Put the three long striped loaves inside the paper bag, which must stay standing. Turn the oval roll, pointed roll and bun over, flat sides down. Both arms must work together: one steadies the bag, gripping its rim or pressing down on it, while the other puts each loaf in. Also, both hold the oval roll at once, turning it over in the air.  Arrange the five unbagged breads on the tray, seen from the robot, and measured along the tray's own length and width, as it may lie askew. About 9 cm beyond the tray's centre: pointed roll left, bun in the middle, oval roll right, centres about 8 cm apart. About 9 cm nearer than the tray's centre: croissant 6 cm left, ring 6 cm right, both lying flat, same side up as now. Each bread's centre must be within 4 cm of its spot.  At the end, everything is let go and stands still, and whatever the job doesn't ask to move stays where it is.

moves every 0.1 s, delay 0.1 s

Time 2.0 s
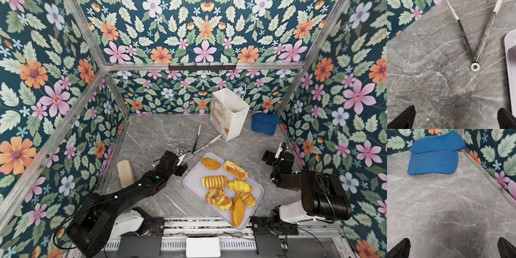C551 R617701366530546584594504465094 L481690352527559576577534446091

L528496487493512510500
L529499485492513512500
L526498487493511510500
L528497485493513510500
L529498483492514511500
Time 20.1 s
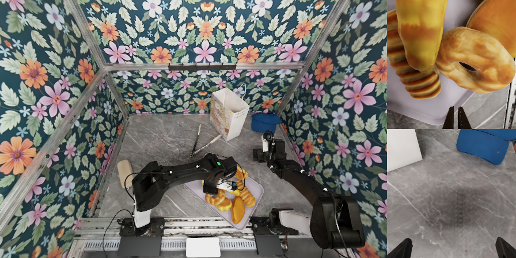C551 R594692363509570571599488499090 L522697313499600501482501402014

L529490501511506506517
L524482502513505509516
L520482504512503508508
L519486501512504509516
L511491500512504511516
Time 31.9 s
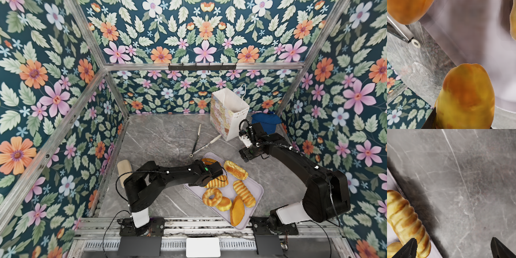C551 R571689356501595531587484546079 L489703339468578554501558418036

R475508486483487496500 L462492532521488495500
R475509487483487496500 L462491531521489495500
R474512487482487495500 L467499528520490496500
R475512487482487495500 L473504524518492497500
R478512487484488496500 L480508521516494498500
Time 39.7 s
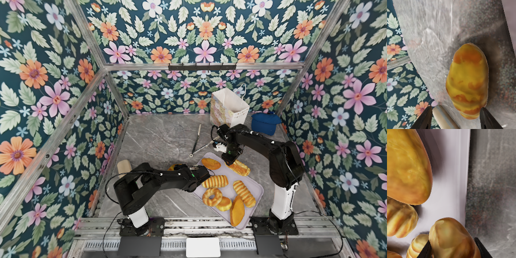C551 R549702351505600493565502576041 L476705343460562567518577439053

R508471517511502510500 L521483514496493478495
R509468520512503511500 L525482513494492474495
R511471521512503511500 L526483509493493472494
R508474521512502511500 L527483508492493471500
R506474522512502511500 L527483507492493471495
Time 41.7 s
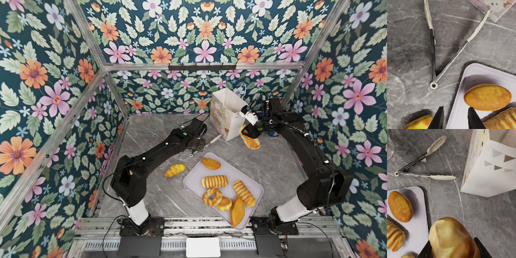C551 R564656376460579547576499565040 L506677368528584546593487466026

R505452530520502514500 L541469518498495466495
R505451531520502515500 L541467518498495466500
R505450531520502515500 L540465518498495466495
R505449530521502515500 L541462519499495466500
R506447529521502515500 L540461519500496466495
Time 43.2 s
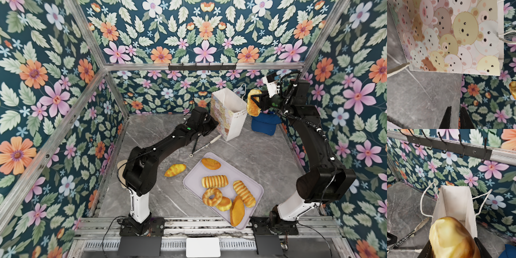C551 R570620403445530578582503557040 L531659390568543559546412510010

R480478549510501505500 L540446515505496466495
R483483543509502504500 L541451520506497470495
R488488537507503503500 L538457523507499475500
R493492530506503503500 L534462522507500480500
R496491526506503502500 L527467514507502484500
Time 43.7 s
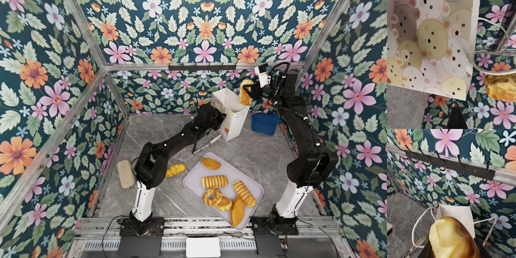C551 R563616415444525579582502558040 L543653401571525566520403516000

R496494522505503502500 L524470508508503488500
R496495521504502502500 L523472505509504491500
R496497520503502502500 L522473504509505492500
R497498519503502502500 L521476501509506494500
R498500517503502502500 L519478499508506495500
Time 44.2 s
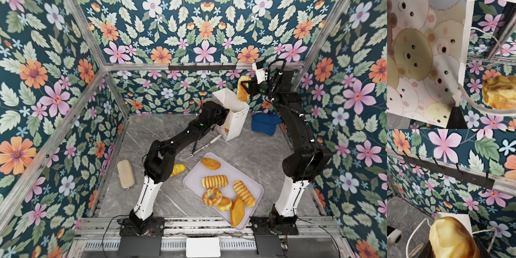C551 R561615419444523579582501558040 L547652407570521568513402516000

R498500517503502502500 L518480498508506495500
R498499517503502503500 L518481498507506496500
R497498517503502503500 L517483498507506496500
R498498516503502503500 L516484496506506497500
R499498514503502502500 L514485494506506497500
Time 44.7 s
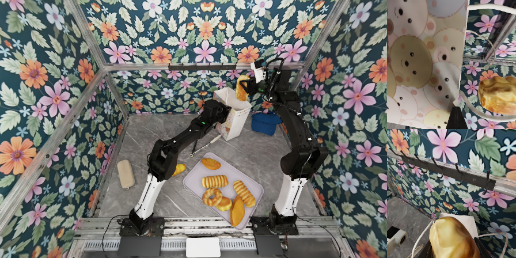C551 R560615421444524579582502558040 L549651410571518568511402514000

R499498513503502502500 L513486492506506497500
R500499512503502502500 L513486491506506497500
R499499512504501502500 L513486492506506497500
R500499512504501502500 L513486492506506497500
R500498512504501502500 L512486492506506497500
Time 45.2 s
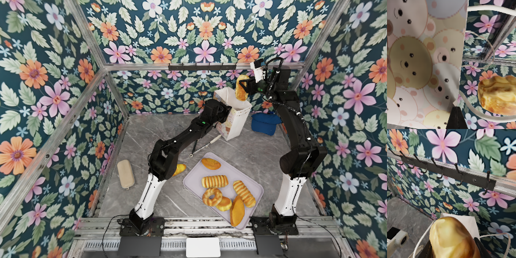C551 R560616422444524579582502557040 L550650410571518568511402514000

R500495509504501502500 L510487492505505498500
R500491505505501501500 L506487495505504498500
R500488501505500501500 L502490498504502499500
R500489499504500500500 L500492500
R500493498 L498495501
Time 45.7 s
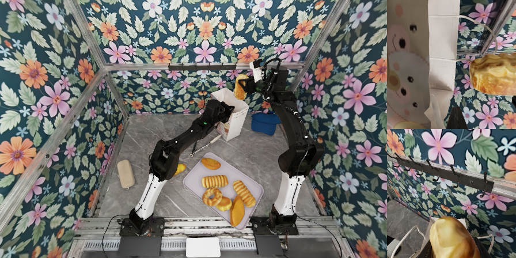C551 R560616425445521581583502556040 L553648408574514565510401509000

R500496498 L498497501
R500498498 L498499501
R500499498 L498499501
R500499498 L498499501
R500499498 L498500501
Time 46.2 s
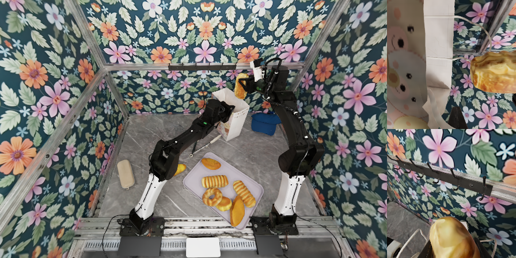C551 R560615425445520581583501556040 L553647408575513565510401508000

R500499498 L498500501
R500499498 L498500501
R500500498 L498499501
R500500498
R500500498
R500500498
L498509497
L497517495501499499500
L497523495
L496519496
R498504493500498500500 L497515496
R495509488500496499500 L497516496497499502500
R496523490500497499500 L497516497496499503500
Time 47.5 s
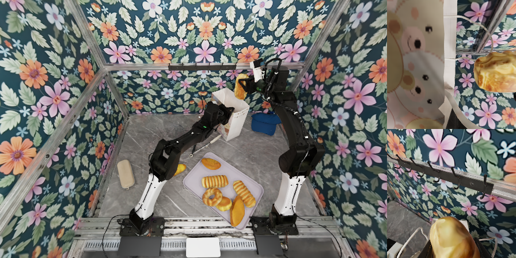C551 R560617423445522580583503556040 L553650408575507566506400504000

R496532496502497500500 L497516497495499503500
R496538501503498500500 L497516496495499503500
R497540505504498501500 L497516497495499503500
R497533505506498501500 L498516497495499503500
R498523504507498501500 L499516498495500503500
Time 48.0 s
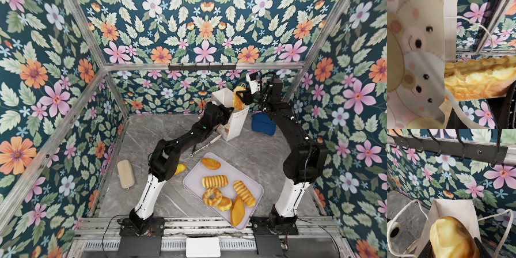C551 R559637421444527578582505557040 L552650407574507566506400504000

R497513502508498501500 L500515499496500503500
R498505502509498501500 L501515499496500503500
R498504501508498501500 L501514499496500503500
R498504501506498501500 L501514499496500503500
R498503500505498501500 L501514499496500502500
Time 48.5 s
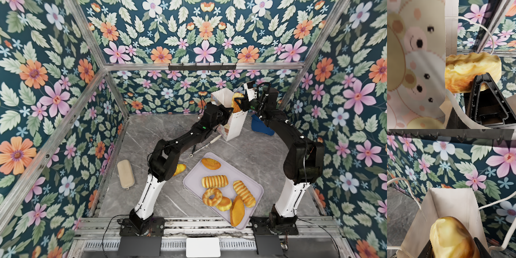C551 R559644422444525579582503557040 L551650407574508567506400505000

R498503500505498501500 L501514499497500502500
R498505500504498501500 L502513499497501502500
R498506500503498501500 L502513500497501502500
R498506500503498501500 L502513500497501502500
R498507500503498501500 L502513500498501502500
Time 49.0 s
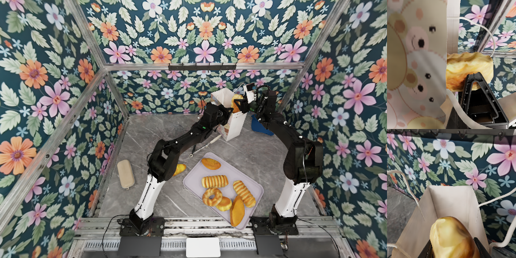C551 R559646422444523580582502557040 L551651407574508567506400505000

R498506500502498501517 L502512500498500502500
R498504500502498500517 L502512500498500502500
R498502500502498500510 L501512500498500502500
R498503500 L501511500498500502500
R498503500 L501509501
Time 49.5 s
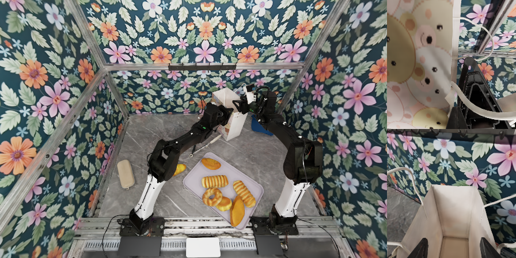C551 R559647422444522580582501557056 L551651407574509567506400506000

R498503500 L501509501
R498504500 L501509501
R499505500 L501509501
R500505500 L501508501
R500504501 L501508501
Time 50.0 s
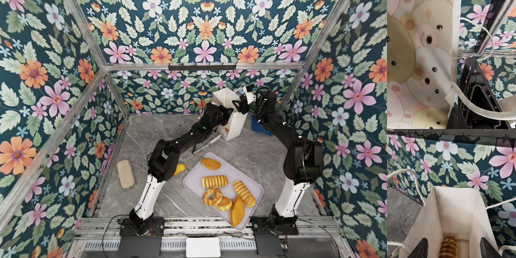C551 R558646421442521579581501559056 L551651407574509567506400506000

R501504501 L501507501
R501504501 L501506501
R501504501 L501506501
R501504501 L501505501
R501503501 L501506501
R501503501 L501506501
R501503501 L501505501
R501503501 L501506501
R501503501 L500506501
R501503501 L501505501
R501503501 L501506501
R508497490 L500506501
R516492478 L500505501
R517487473 L500506501
R522478466 L500505501
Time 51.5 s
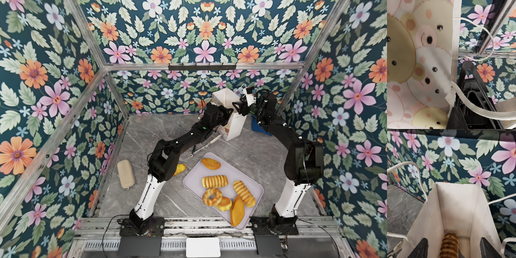C551 R561648417442522578581501559056 L551652407574509567507400506000

R522471464 L500505501
R518473465 L501505501
R515480461499499499500 L500505501
R512489457495499498500 L500505501
R511498455492499497500 L501505501
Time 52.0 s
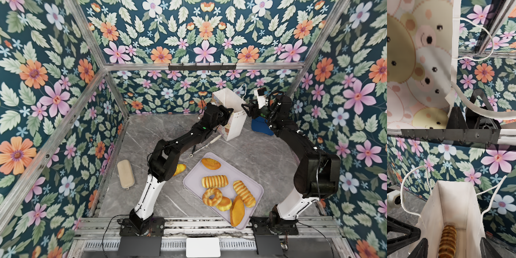C551 R569641405443522579581501558056 L551651407574509567506400506000

R504501454487500493506 L501505501
R498504453482501490506 L501505501
R493511450478501487506 L500505501
R492514449476502486500 L500505501
R492517448476502485506 L501505501
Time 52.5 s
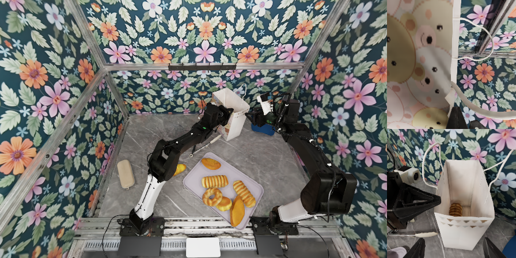C551 R569643389447542574582503558063 L551651407574509567506400506000

R494522448476503485500 L500505501
R498519459480503488500 L500505501
R500521461481503488500 L501505501
R500521461482503488500 L501505501
R499518462485502489500 L500505501
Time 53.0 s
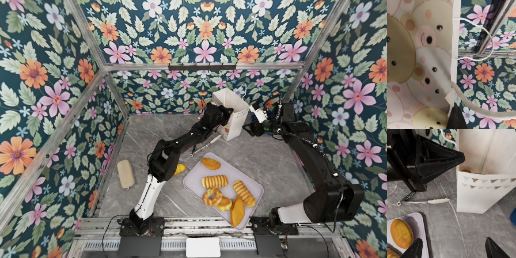C551 R566653375456567560583505555067 L551651407574509567506400506000

R498519461485502489507 L500505501
R500523460484503488507 L500505501
R499528460483503489500 L501505501
R500534458482504489500 L500505501
R502535457481504489500 L500505501
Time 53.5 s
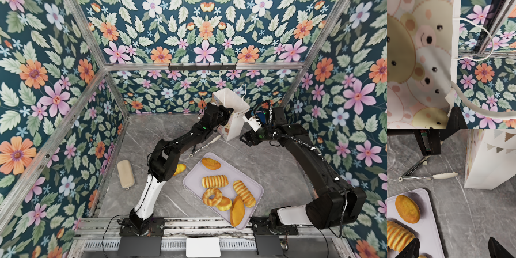C551 R563661364465581548583503556074 L551651407574509567506400506000

R502533459482505489500 L500505501
R502532459482505489507 L500505501
R502533458482505489507 L500505501
R502533458482505489500 L501505501
R503533458482505488500 L500505501
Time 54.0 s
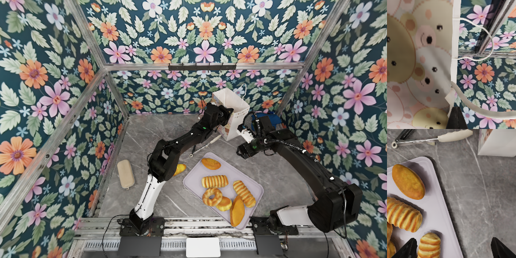C551 R561675351476592531584504554080 L551651407574509567506400506000

R503533459482505488500 L500505501
R504534459482505488500 L500505501
R504537459481505487508 L501505501
R504539458480505487508 L500505501
R504537460481505487500 L500505501
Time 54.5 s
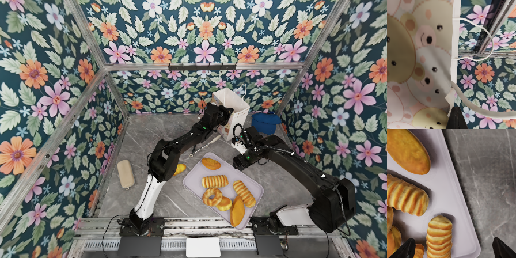C551 R558687339487598514585504553087 L551651407574509567506400506000

R506526468485505489500 L500505501
R507521472487505490500 L500505501
R508518474488504491500 L500505501
R508519473488503491500 L501505501
R508517475488503491500 L501505501
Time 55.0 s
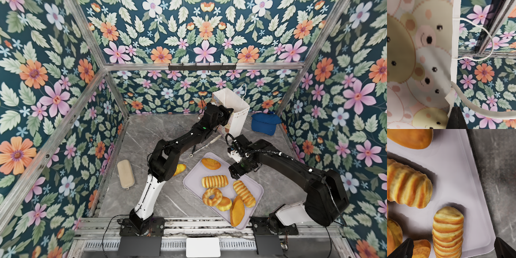C551 R557696331494600502586504550087 L551651407574509567506400506000

R507513478490503492500 L500505501
R508510480491503492500 L500505501
R508510480491502492500 L500505501
R508509481491502492500 L501505501
R509509481492502492500 L500505501
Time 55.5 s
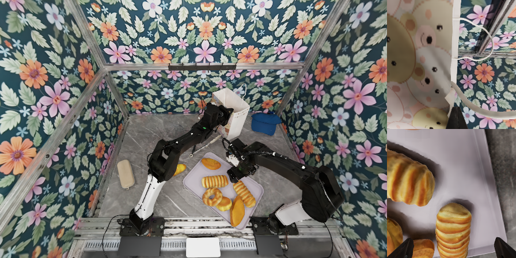C551 R556700328498600497587504549087 L551651407574509567506400506000

R509509481492502492500 L500505501
R510507482493501493500 L500505501
R510504485493501494500 L500505501
R510502487494501494500 L500505501
R510502488494501494500 L501505501
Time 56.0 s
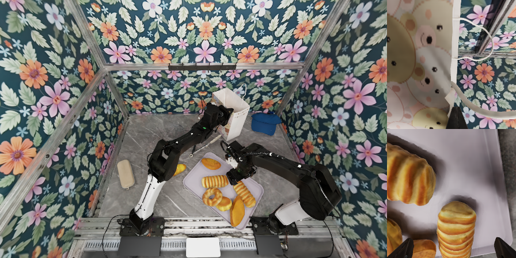C551 R556702326499600494587503549087 L551651407574509567506400506000

R510502488494501494500 L500505501
R509501488495501495500 L500505501
R509500489495501495500 L500505501
R507500490496501496500 L500505501
R505500492497500497500 L501505501
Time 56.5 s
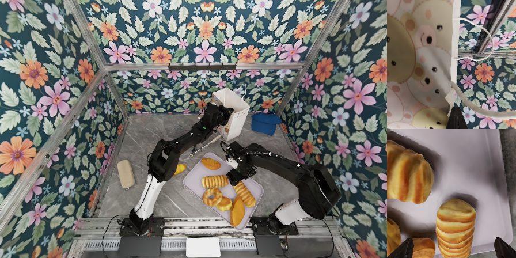C551 R557702324502600491588502547087 L551651407574509567506400506000

R503500495 L501505501
R502500498 L500505501
L500505501
L500505501
L501505501
